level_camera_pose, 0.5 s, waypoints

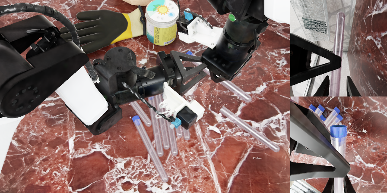R 149 585 395, -8 100 4, 65 2 76, 14. L 118 592 417, 95 1 32, -1 100 -1, 29. Camera 708, 0 86 51, 100 0 0
R537646349492600504565502576014 L529648354595501532499600499029

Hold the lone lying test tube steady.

R542647346500600500567500574000 L518648365592503540499600497030
